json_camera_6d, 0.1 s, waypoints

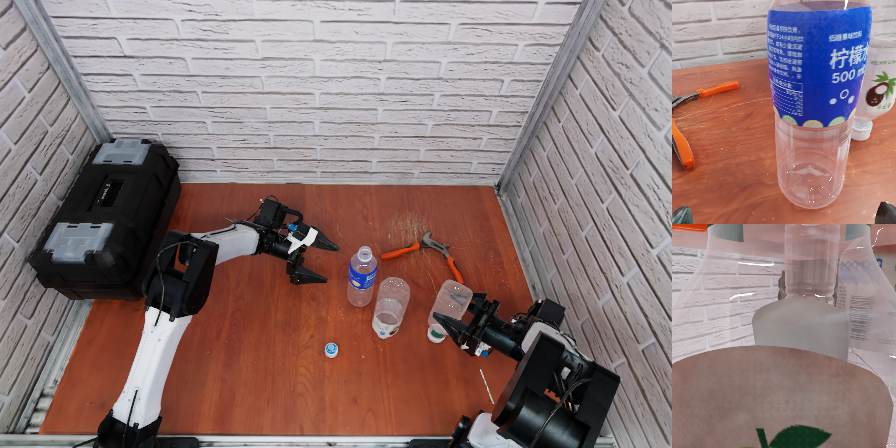R 232 173 822, -78 -39 49, -62 62 -48, 60. L -20 96 959, 94 32 -9, -31 76 -57, 92. Camera 891, 2 -62 -78
{"right": {"position": [0.232, 0.173, 0.822], "rotation": [0.118, 0.677, 0.727, -0.616, 0.624, -0.481], "gripper": 0.060}, "left": {"position": [-0.020, 0.096, 0.959], "rotation": [0.119, -0.568, -0.814, -0.312, 0.757, -0.574], "gripper": 0.092}}

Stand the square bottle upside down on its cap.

{"right": {"position": [0.230, 0.176, 0.823], "rotation": [0.102, 0.665, 0.739, -0.613, 0.627, -0.480], "gripper": 0.053}, "left": {"position": [-0.020, 0.104, 0.960], "rotation": [0.086, -0.586, -0.806, -0.337, 0.744, -0.577], "gripper": 0.092}}
